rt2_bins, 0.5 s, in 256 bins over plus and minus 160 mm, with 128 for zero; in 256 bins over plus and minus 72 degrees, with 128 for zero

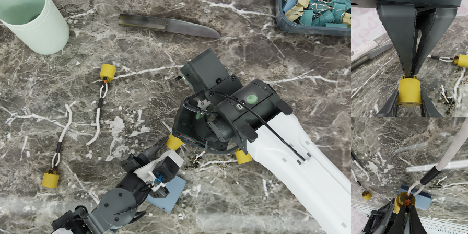R 297 -30 110, -7 37 -93, -38 -87 -32, 7. L 274 0 88, 72 -61 -33, -69 -68 -24, 31. Camera 225 4 768, 16 -2 -99, -1 -100 2

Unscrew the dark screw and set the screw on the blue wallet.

0 127 127 128 128 129 129 251 128 128 128 128 128 128 255
